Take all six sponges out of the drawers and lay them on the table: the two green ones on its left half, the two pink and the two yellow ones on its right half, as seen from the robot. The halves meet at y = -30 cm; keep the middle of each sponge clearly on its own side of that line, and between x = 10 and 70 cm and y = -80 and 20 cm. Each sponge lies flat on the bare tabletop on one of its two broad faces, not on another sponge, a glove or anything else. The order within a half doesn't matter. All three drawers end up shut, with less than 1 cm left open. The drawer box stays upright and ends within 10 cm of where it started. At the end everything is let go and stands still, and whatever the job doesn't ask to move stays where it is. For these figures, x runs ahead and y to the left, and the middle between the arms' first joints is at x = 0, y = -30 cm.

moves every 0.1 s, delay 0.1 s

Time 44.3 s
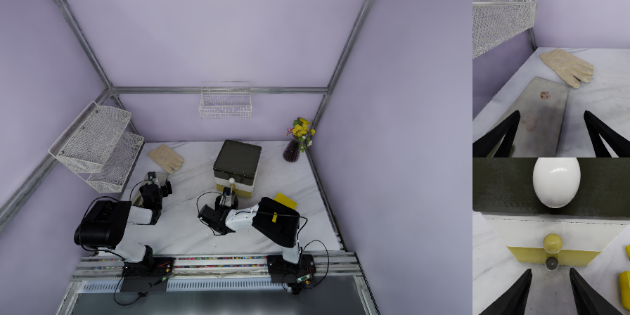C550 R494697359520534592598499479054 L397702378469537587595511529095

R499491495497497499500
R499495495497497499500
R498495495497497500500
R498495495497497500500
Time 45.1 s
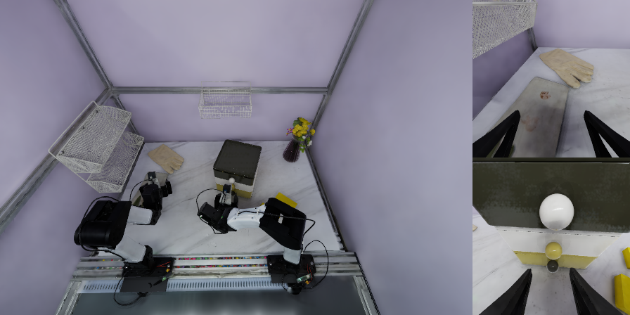C550 R494695358519536591598499480054 L397702378469537587595511529095

hold
hold
hold
hold
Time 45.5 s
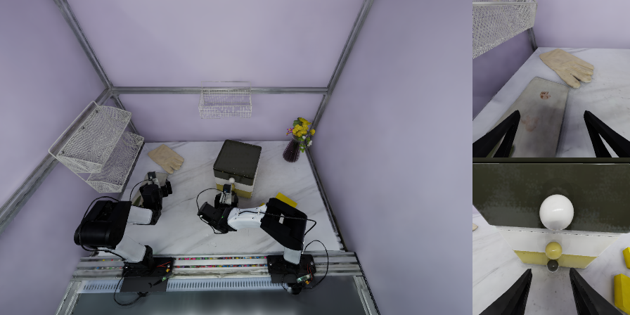C550 R494695358519536591598498481054 L397702378469537587595511529095

R498498507502499500500
R497496515503497501500
R500496523504497501500
R503496527505497501500
R507497525505499501500
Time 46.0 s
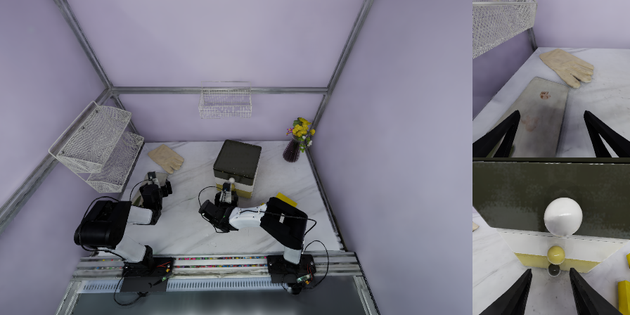C550 R496695363517534592598497483054 L397702378469537587595511529095

R507500519504500501500
R504500512503500501500
R501500507
R499501504
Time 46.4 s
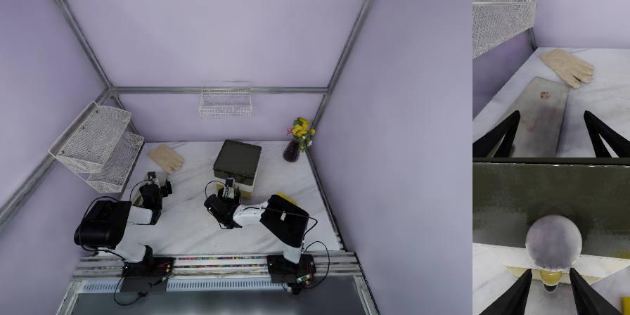C550 R497695367517532593598497483054 L397702378469537587595511529095

R500502503
R501503502501500501466
R501503502500500501466
R501503502500501501482
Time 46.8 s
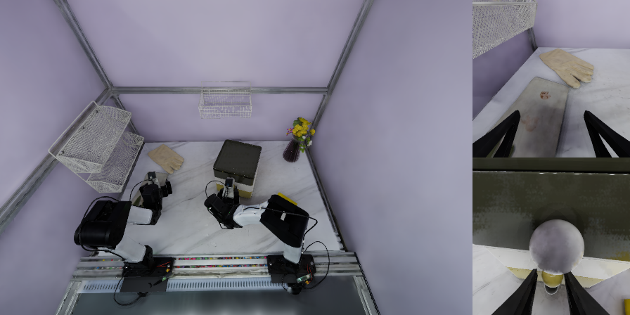C550 R497694367517531593599497483029 L397702378469537587595511529095

R500503502500500501492
R500503502500500501492
R500503502500500501492
R501505489499502500490
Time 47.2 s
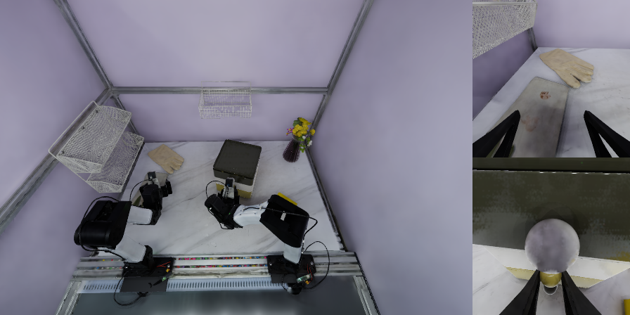C550 R497694367517531594599497483029 L397702378469537587595511529095

R503507475498504500490
R503508457495505499490
R504510443492506499490
R504510437488506500490
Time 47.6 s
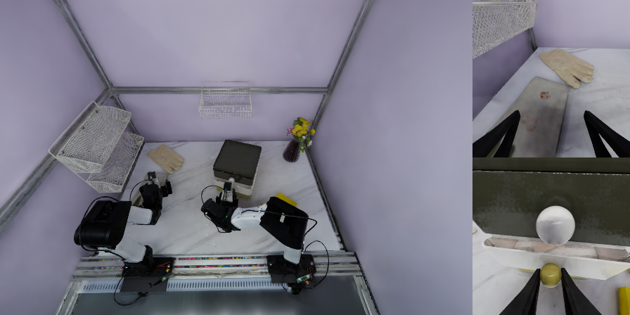C550 R494694358518533593598497482029 L397702378469537587595511529095

R504511435486506500490
R503512435485506501490
R501513435485507501490
R496513447487504501490
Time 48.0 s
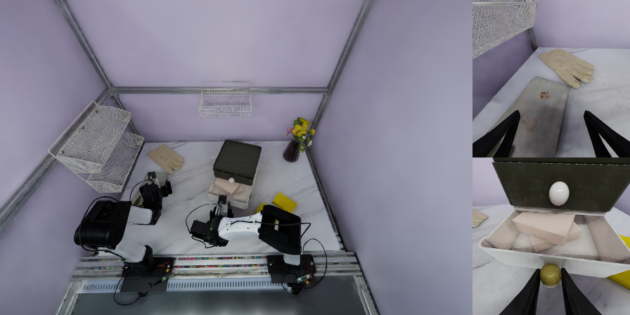C550 R489694339516542589599498483029 L397702378469537587595511529095

R489512459490501502490
R494509476493502501490
R497506487496502501490
R499504493498502501490
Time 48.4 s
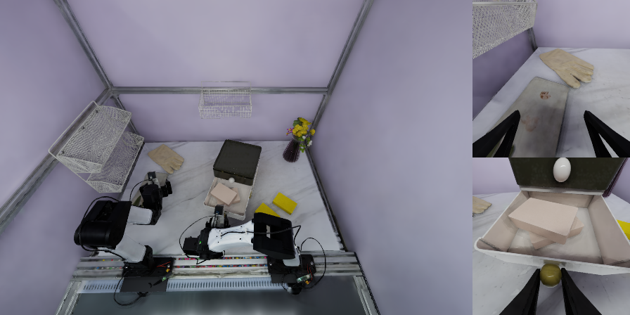C550 R486697330515549586599498484029 L397702378469537587595511529095

R500503495
R500503495
R500503495
R500502496
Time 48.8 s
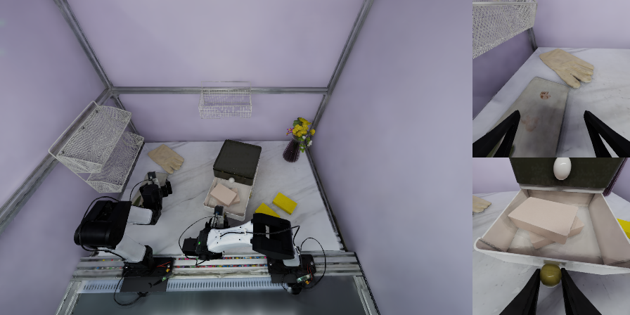C550 R486697329515549586599498483029 L397702378469537587595511529095

R501501497
R502501499
R502500500
R502500501
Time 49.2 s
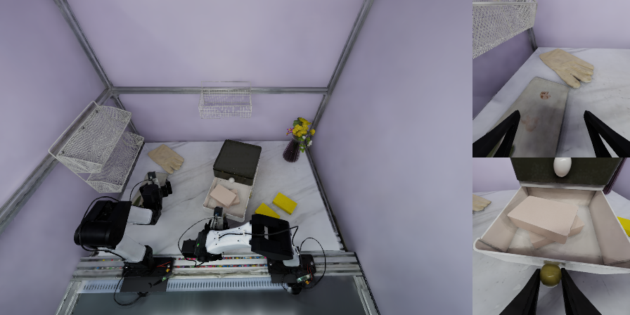C550 R486697328515550585599498483029 L397702378469537587595511529095

hold
hold
hold
R501500501500500500514
R501500501500500500512
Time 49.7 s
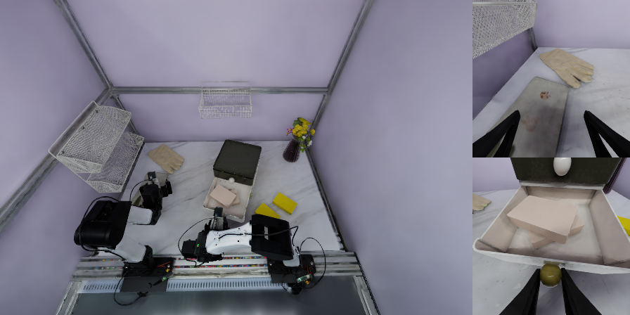C550 R486698328516551585598501482035 L397702378469537587595511529095

R501498501501499498508
R501497502501498496500
R501497502501497496500
R501497502501497496500
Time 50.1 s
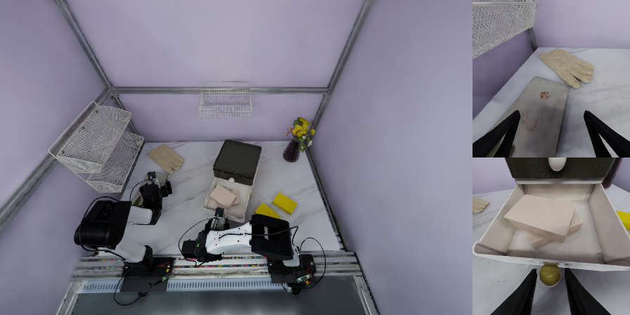C550 R486698328516552584598501481040 L397702378469537587595511529095

R499490495497491493540
R497483488493485490540
R494474486488475489534
R491468487483467489513
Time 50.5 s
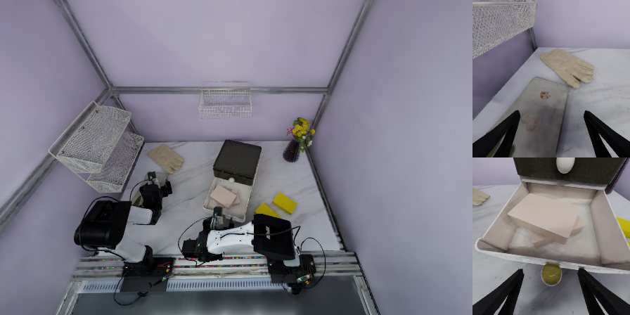C550 R486694326510556582599491495088 L397702378469537587595511529095

R492470494481461490507
R491474500482458491500
R494482508483456493500
R493486511484453495500
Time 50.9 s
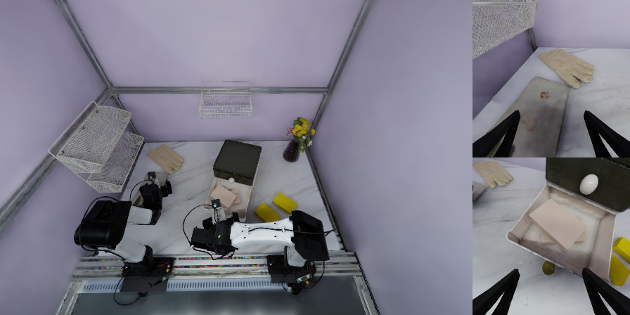C550 R489685329489571570594484531091 L397702378469537587595511529095

R493487514485450499500
R492485515486448503500
R494487515487448506500
R496488514487449508500
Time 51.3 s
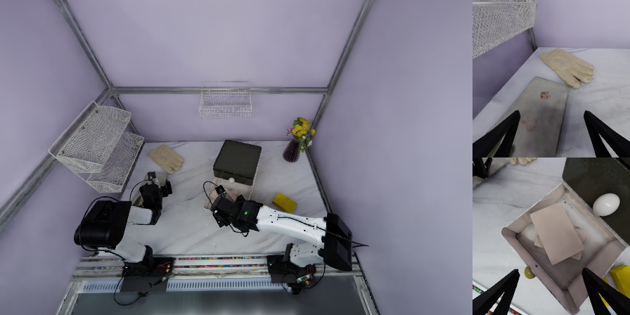C550 R494683337472581551579490560091 L397702378469537587595511529095

R498489516491463507500
R498486519495478507500
R490484510499486507500
R486487503500490506500
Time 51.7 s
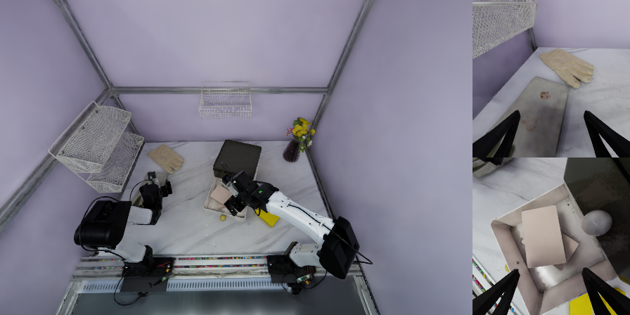C550 R499682345461585535565498576091 L397702378469537587595511529095

R486490498500492506500
R487490499501494506500
R487489501501496506500
R487489502502496506500
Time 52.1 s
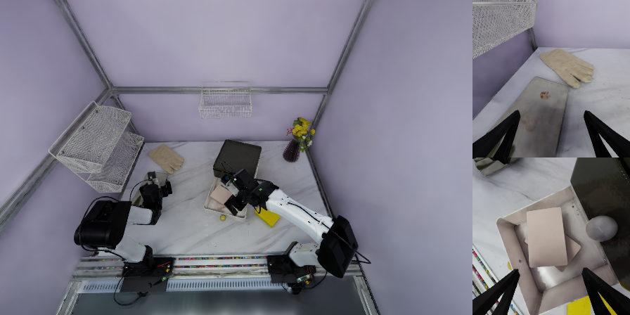C550 R499682344459585533562499579091 L397702378469537587595511529095

R489490502502497505500
R491493502502498504500
R494495502501499503500
R496496502
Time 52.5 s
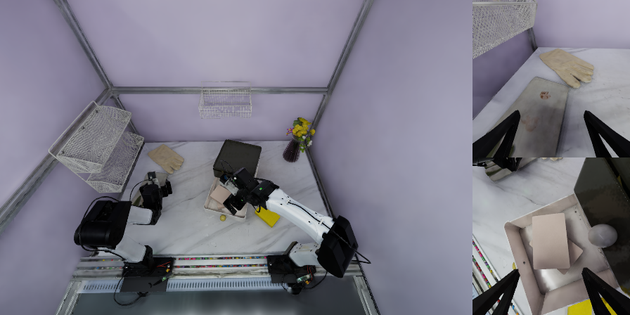C550 R496680344455583532560501580091 L397702378469537587595511529095

R498498502
hold
hold
hold
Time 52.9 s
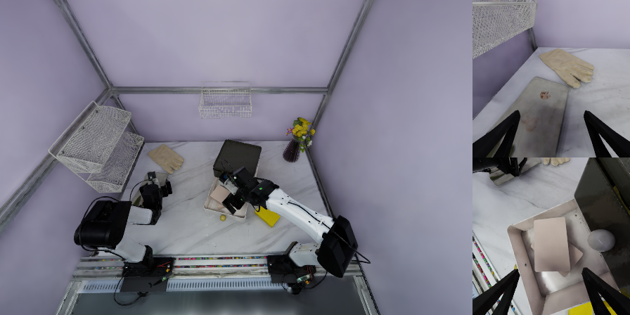C550 R496680345454583533560501580091 L397702378469537587595511529095

hold
R496510505501499500500
R492519509503498500500
R490527511502499499500
R492533509500499498500
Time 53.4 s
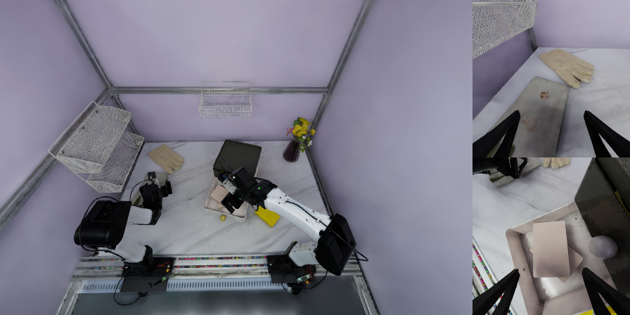C550 R493683347453582534559500581091 L397702378469537587595511529095

R494532506498500497500
R496529503498500497500
R498521500
R501514498
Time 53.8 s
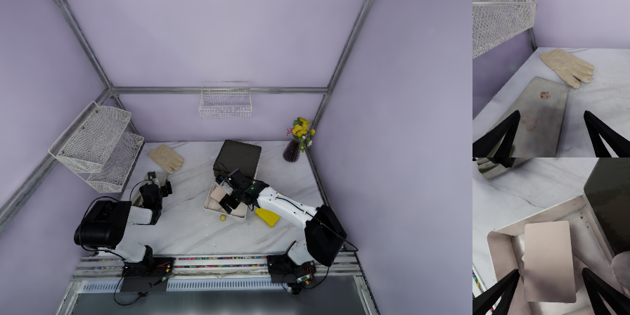C550 R491691349455583532558500581091 L397702378469537587595511529095

R503508498
R504507497
R504508496
R504508496
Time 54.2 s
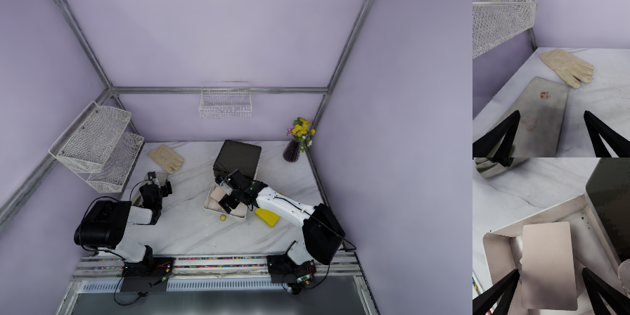C550 R491691349455583532558500581091 L397702378469537587595511529095

R504507496499500498460
R503504498499500499460
R502502499500500499460
R501501499500500499460
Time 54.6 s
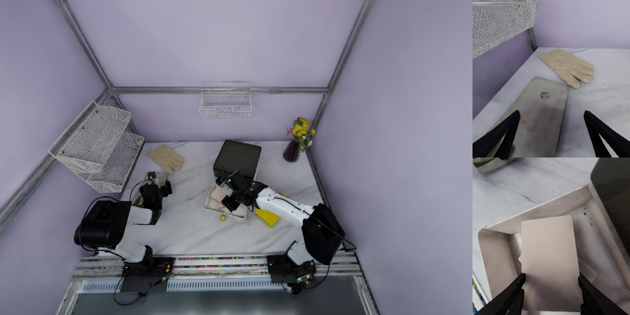C550 R492693349456584531558501581061 L397702378469537587595511529095

R501501499500500499460
R501500499500500500460
R505495494498500498490
R509489489497500497490
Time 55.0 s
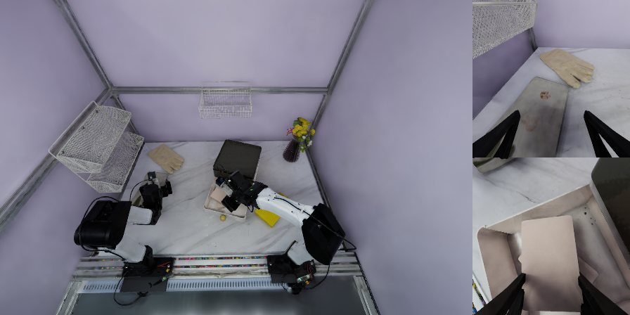C550 R492693348456585531558501581061 L397702378469537587595511529095

R511475486497500497490
R510461485498499498490
R504455492501499501490
R498457499504499503490
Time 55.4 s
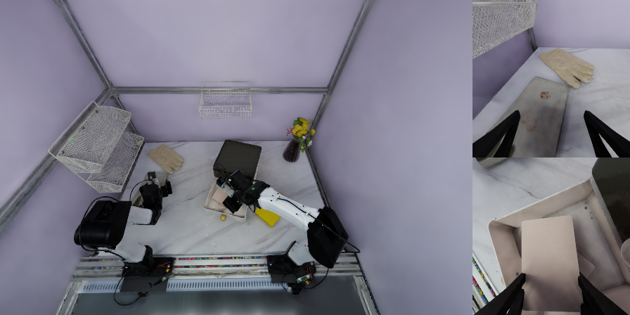C550 R494686345457586529558501582061 L397702378469537587595511529095

R499473500502499502490
R500485499
R502490498
R501490499
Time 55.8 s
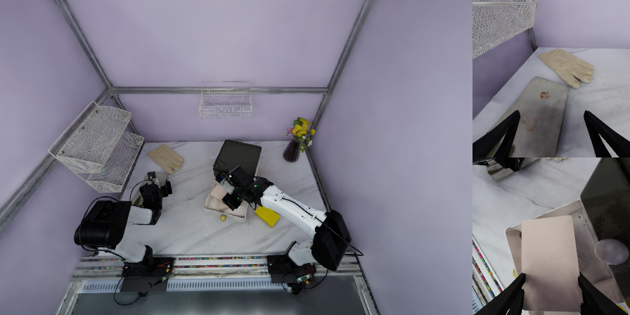C550 R493682345457585530557500582061 L397702378469537587595511529095

R500489500
R500489501
R500489501
R500492501
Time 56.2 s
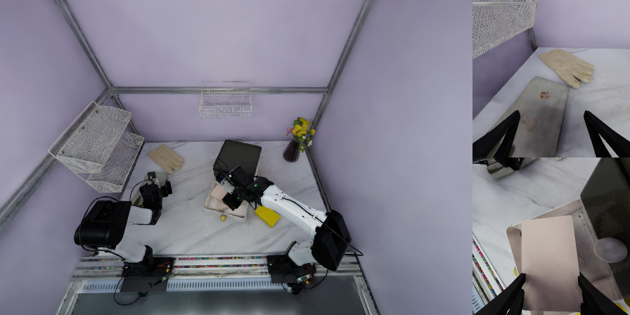C550 R493680345457585530557500582061 L397702378469537587595511529095

R500495500
R500498500
hold
hold
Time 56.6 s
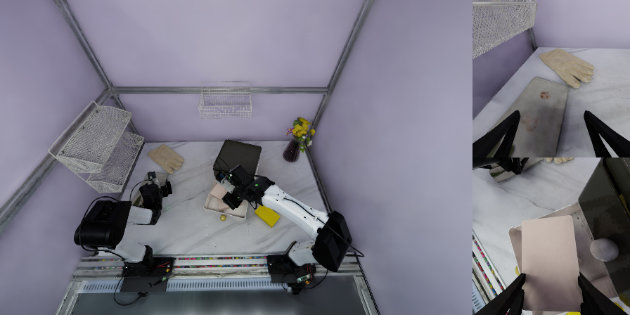C550 R493679345456584531557500582060 L397702378469537587595511529095

hold
R513500491500502499490
R525499482499504499490
R549500468498508498490
R566504459496511497490
R578509465497513498490
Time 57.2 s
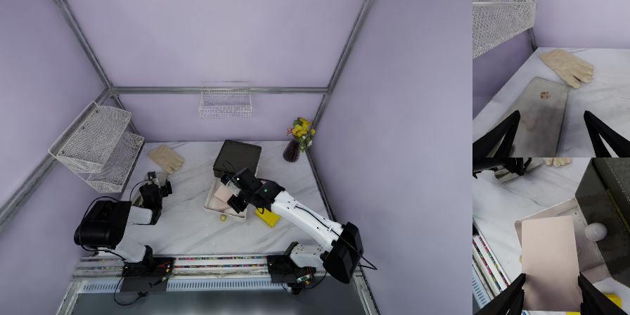C550 R507674336455582536562499579060 L397702378469537587595511529095

R580512474497514499490
R574516498500515501490
R564519515502513503490
R555526539503513503490
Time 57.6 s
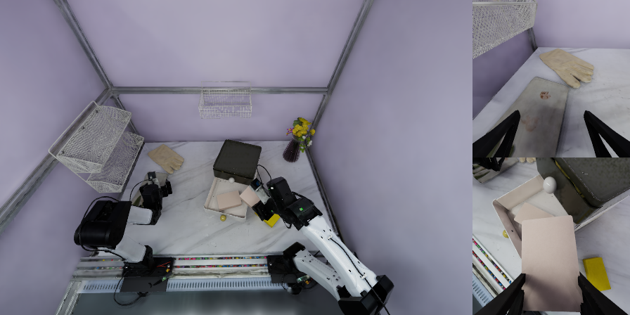C550 R531674336463579549577497563060 L397702378469537587595511529095

R547529556504513503490
R537534570504512502490
R532537578504513501490
R525541579503512500490
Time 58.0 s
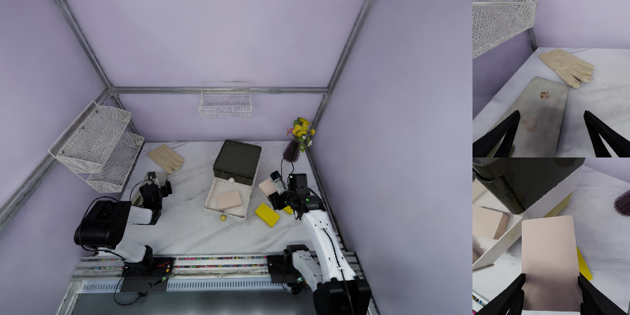C550 R549688356474581553589499545060 L397702378469537587595511529095

R522544578503511500490
R518547573502510499490
R515548571501509498490
R509539557502507498490
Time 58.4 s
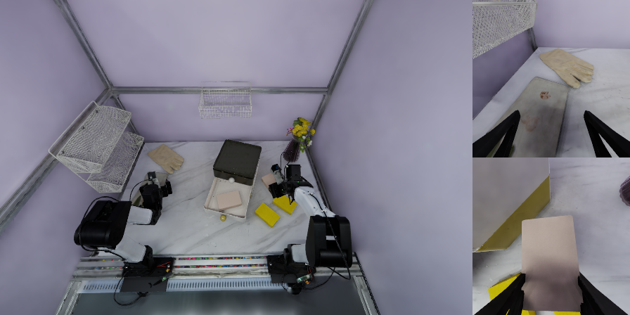C550 R553704373479585549592501539060 L397702378469537587595511529095

R505534543501505499490
R502529523500503500490
R500529511498502501490
R500522505
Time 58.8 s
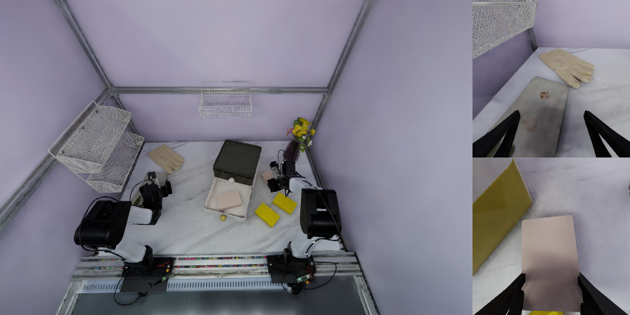C550 R555714382482585549593500536060 L397702378469537587595511529095

R500515502
R500511501
R499510500
R499511499499501501531
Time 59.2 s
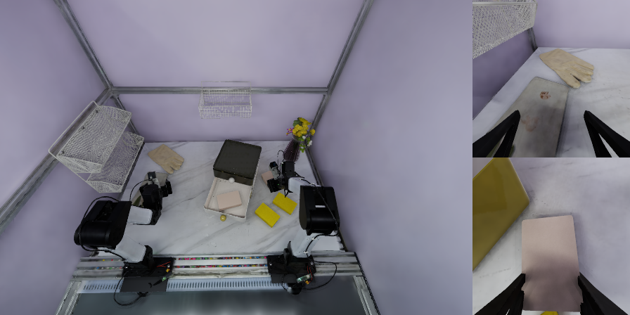C550 R555715383482585549593499536060 L397702378469537587595511529095

R500511499498501501531
R499511498498501500526
R499509496
R499505496
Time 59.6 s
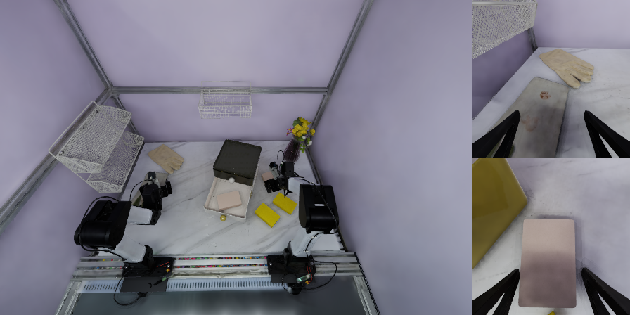C550 R555717383482585549594500535090 L397702378469537587595511529095

R499503497
R500502498
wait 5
R500490491497499500500
R500480483494499500500
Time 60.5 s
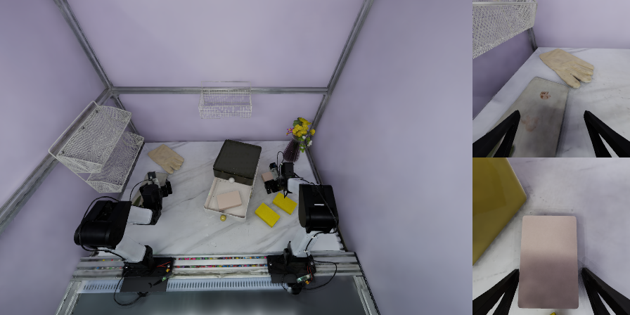C550 R555717382482586548594500535090 L397702378469537587595511529095

R498456471493492499500
R495432467496485498500
R484419461503478498500
R473423450505473498500
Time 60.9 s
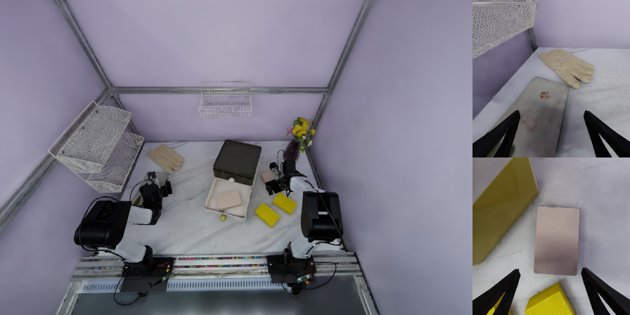C550 R553699374480587545589497545090 L397702378469537587595511529095

R463442436502470495500
R457455432499469493500
R453465434497468489500
R454469438496469485500
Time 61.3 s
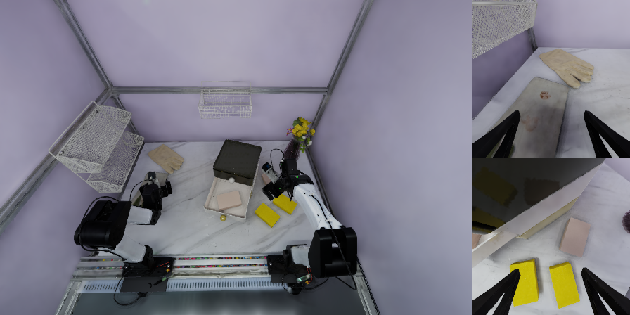C550 R540686358472587541572491569090 L397702378469537587595511529095

R451472448496468481500
R451474456496468478500
R450482467494467475500
R449490474493466472500
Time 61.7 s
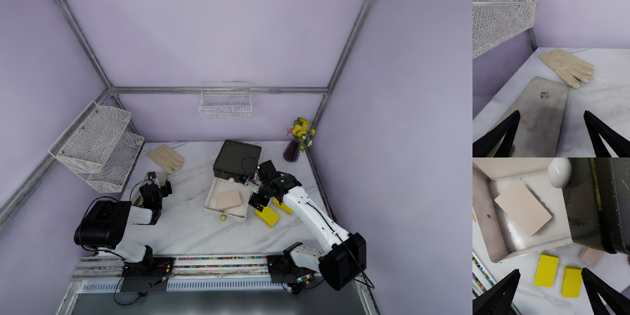C550 R518677344474592528537483591090 L397702378469537587595511529095

R448498485492466471500
R448501491492465472500
R451503501493468475500
R453505507493470478500
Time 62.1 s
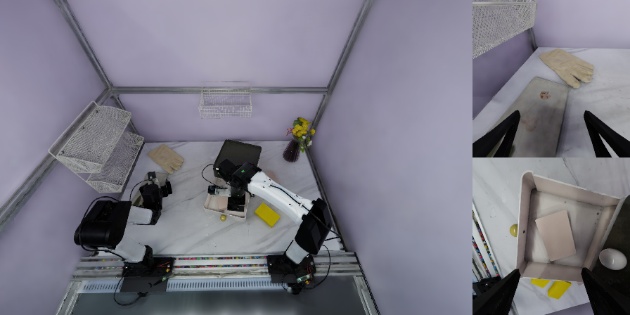C550 R491679344492599513492486599090 L397702378469537587595511529095

R463504509495479485500
R472502510497486491500
R492498503498493495500
R503494498498496496500
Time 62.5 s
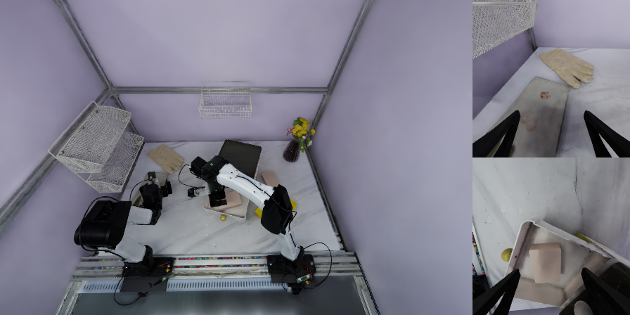C550 R479682348497599512478488597090 L397702378469537587595511529095

R509494494498498496500
R509494495498498497500
R507494496498498497500
R507494496499499498500
